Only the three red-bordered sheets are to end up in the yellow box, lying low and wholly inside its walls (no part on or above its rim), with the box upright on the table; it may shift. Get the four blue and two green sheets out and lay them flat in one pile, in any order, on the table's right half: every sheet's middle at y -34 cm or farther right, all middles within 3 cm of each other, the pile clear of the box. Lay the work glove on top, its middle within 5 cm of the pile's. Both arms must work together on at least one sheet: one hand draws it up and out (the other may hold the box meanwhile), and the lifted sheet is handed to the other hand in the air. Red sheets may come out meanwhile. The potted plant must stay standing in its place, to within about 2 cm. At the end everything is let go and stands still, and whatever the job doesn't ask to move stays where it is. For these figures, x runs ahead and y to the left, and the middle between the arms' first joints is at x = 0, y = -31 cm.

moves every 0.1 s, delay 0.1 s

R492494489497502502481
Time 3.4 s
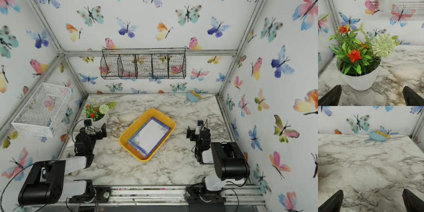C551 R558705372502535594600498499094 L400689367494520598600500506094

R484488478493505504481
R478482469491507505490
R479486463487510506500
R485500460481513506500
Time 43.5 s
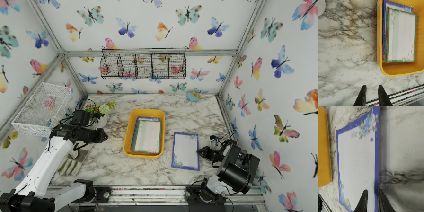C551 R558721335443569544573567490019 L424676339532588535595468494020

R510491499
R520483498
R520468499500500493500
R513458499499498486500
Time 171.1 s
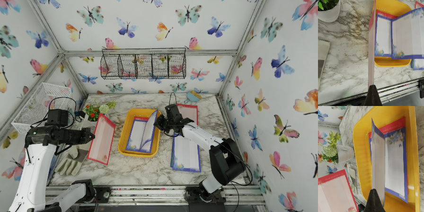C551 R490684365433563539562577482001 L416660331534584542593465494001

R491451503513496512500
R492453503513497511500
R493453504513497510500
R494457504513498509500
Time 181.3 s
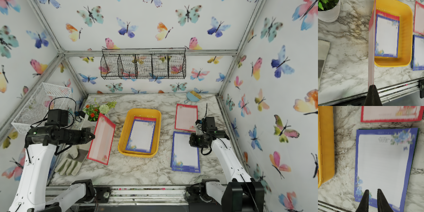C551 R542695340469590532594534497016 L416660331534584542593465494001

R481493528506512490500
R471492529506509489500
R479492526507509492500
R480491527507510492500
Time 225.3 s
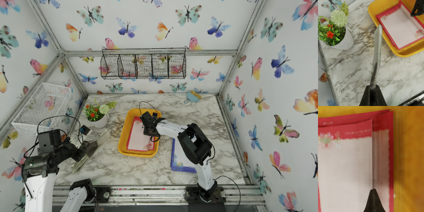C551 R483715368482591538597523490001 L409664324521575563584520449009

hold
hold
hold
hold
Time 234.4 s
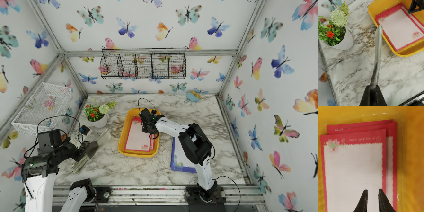C551 R481708370481590538596525491019 L409663324521575563584520449009

R505452493500500503500 L515500500503502503491
R507451492499500504500 L530499500505504506491
R506447493499500505500 L538499501507503508491
R505455494499500504500 L518501506505494506491
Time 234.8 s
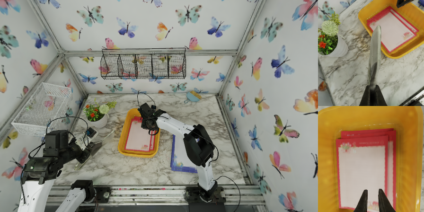C551 R480697370478590539596527491019 L419663322528574562575523438009

R520466494499502502500 L511501513507487507491
R534477494497503500500 L513500515509486508491
R545481494497503499500 L528499513510492509491
R538485493497502499500 L516499515509489507491
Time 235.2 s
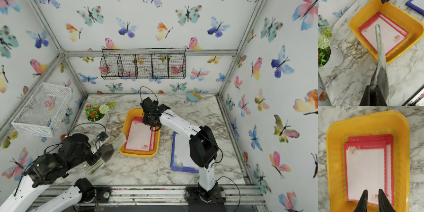C551 R484687371477589539595530488019 L431663320529573562568530433009

R538491491497500498500 L515496517511488506491
R539496491497499497500 L520492516513490506491
R545499491497499497500 L533490512514496507491
R537497492498499498500 L524489513512495505491
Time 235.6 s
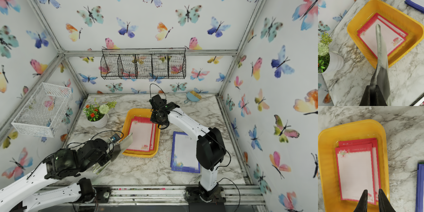C551 R496686372480590538595528484019 L441665321523572565564539434009

R537495493499499498500 L524486514513494504491
R537495493499499498500 L526485513514496504491
R543497492498499497500 L536483511515499505491
R535496493 L527487511513498504491
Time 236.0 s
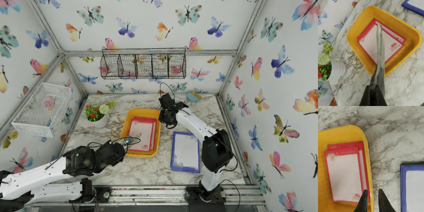C551 R508686372483591537595526481019 L452665322519570569559548435009

R535496492498499498500 L527488512513498504491
R536498491498498498500 L529487512514499504491
R542499490498499498500 L538487511514501506491
R535498491498499498500 L529488511513500505491
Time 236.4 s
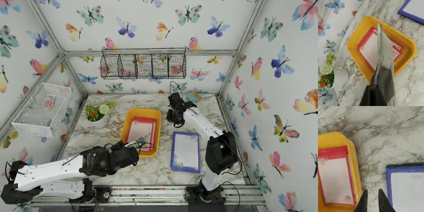C551 R520687373486592536595524477019 L464665323518566573554555436009

R534497491498498498500 L529489512513502505491
R536498491498498498500 L531488513515503506491
R542499490497498497500 L539489513516505507491
R533498490498499498500 L530490511514504506491
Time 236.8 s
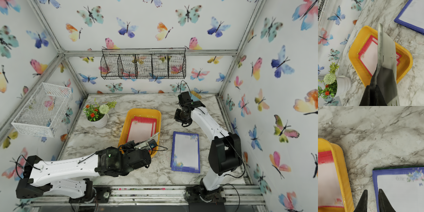C551 R530687374488593535594522475019 L473665324519562576548561437009

R531498490498498498500 L528490512514505504491
R533499490498498498500 L530488513515507503491
R540499490497498498500 L538489514516509503491
R532499490498498498500 L530491512514506503491
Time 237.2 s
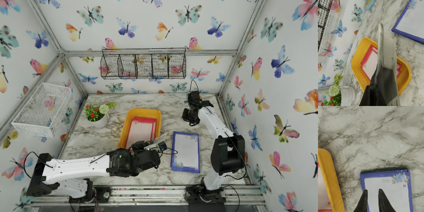C551 R544688374492594534594519471019 L485665326524556579539569439009

R530499489498498498500 L531492512514507503491
R531499490498497498500 L533491513515508503491
R538500490497498498500 L539493515516509503491
R531499491497499499500 L529496513514506503491
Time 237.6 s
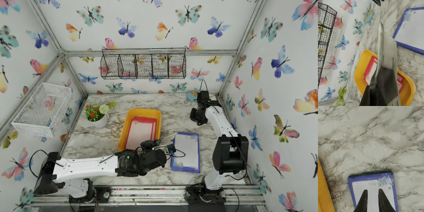C551 R556688374495594533594516469019 L496665327532549581530576442009

R529500492497498499500 L530496513514507502491
R529500494497497499500 L533496513514508502491
R536501497497498499500 L539500515514510503491
R529501497497498499500 L529503513511507503491
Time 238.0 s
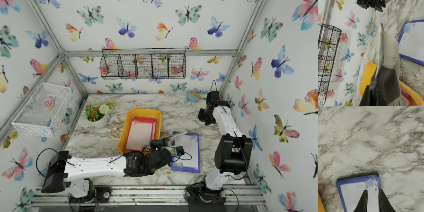C551 R568688373498595532593513466019 L506665329540541582522582448009

R528502496497498499500 L530501514511507503491
R529502496497498499500 L532496515512508501491
R536502497497498499500 L539497517513510501491
R529502497497499499500 L531496515510507500491
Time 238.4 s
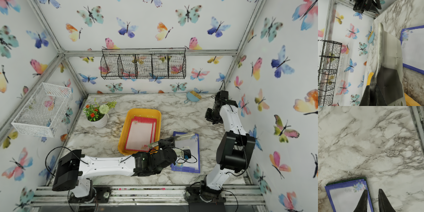C551 R579689374501595530593511464019 L516668331547536581512587453009

R528502496497498499500 L533492515510508499491
R529502496497498499500 L536488515511509499491
R533501497497498499500 L539489516512510499491
R529502496497499500500 L532493514510508499491
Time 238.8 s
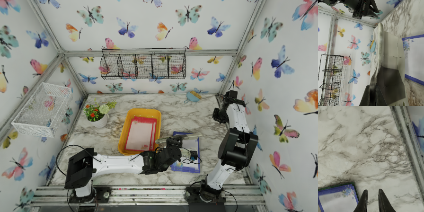C551 R591689374504596529592508462019 L526669334554532578505591459009

R514502495497498501500 L527495512509507499491
R500501495497497501500 L524493512509506499491
R494500496498496502500 L523491512508505498491
R494500496498497502500 L520492512507504498491
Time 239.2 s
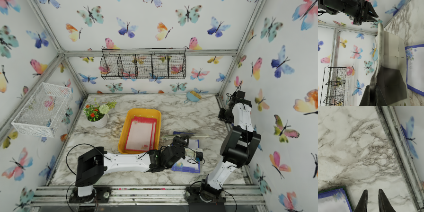C551 R598690374505596528591507460019 L535670335561528574499594465009

R495500497498497501500 L516493511506503498491
R495500497498497502500 L513494511506502498491
R495500498499498502500 L511495511505501498491
R496500498 L511495511505501498491
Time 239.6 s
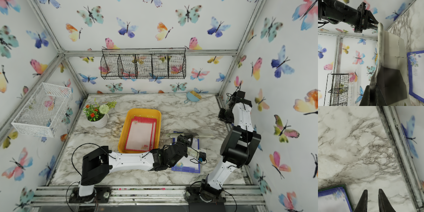C551 R598690373505596527592507461019 L540670336565525572497595470009

R497501499 L511495512504501498491
R498501499 L509495511504500498491
L506495511503499497491
L503496510503498497491
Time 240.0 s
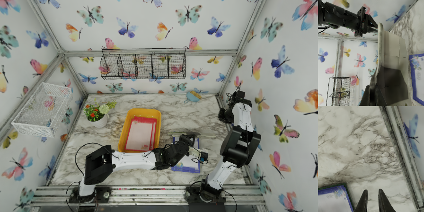C551 R597690373503596527592508462019 L542670337567524571495596472009

L502495510502498497491
L501495510502498497491
L501496510502498497491
L501497508502498498491
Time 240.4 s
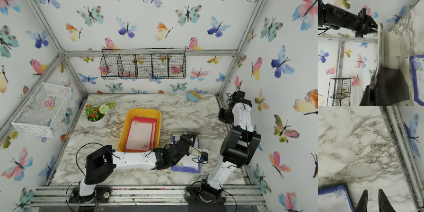C551 R597690373503596527592508462019 L543670337567523571496596473009

L501497505
L501498502
L500498501
hold
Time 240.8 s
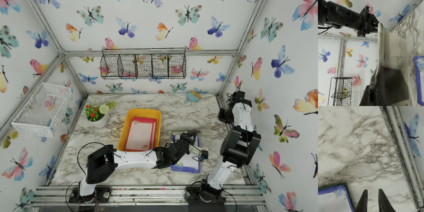C551 R597690373503596526592508462019 L543669339567521571498597474009

hold
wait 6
L499515504
L499530508
L499537510
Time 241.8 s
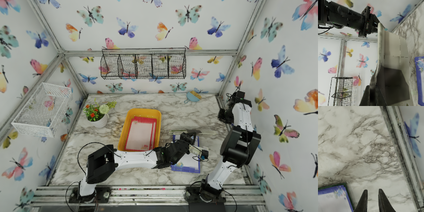C551 R597690373503596526592508462019 L544669340567520572499597475009

L498548508
L498550504
L499535499
L499529487496502499491
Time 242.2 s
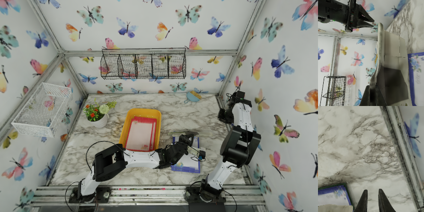C551 R597690373503596526592508462019 L543683343565521573497597474009

L499523477494502498491
L500524467488502498491
L500529459484502499491
L499534459479501500491
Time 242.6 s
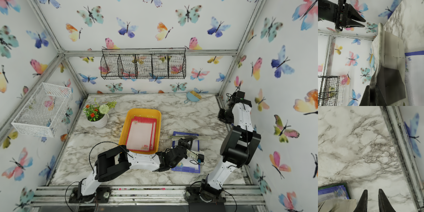C551 R597690373503596526592508462019 L543689339566524571498595469009

L495539463476500501491
L492543471473499503491
L492545474471500503491
L493536480477501503491
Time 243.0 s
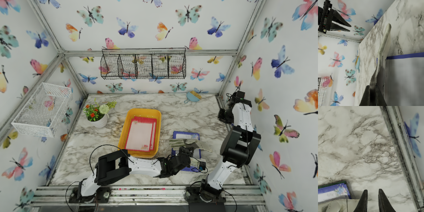C551 R597690373503596526592508462019 L544698330566537565499587451009

L495533480478501503491
L496531482479501502491
L497531483479501502491
L498526486484502502491
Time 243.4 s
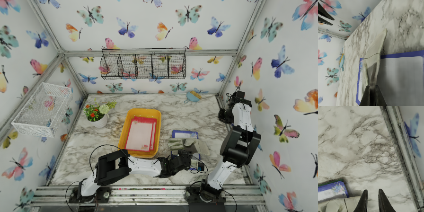C551 R597690373503596526592508462019 L543705326566549557500576435009

L497525488485502503491
L496523490487501503491
L497522491487501503491
L497522491488501503491
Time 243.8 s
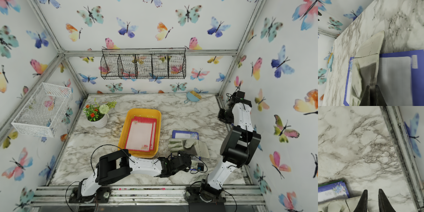C551 R597690373503596526592508462019 L543709324566555551499569427009

L496522491488501503491
L496521491489501503491
L496520491489501503491
L496517492491501503491
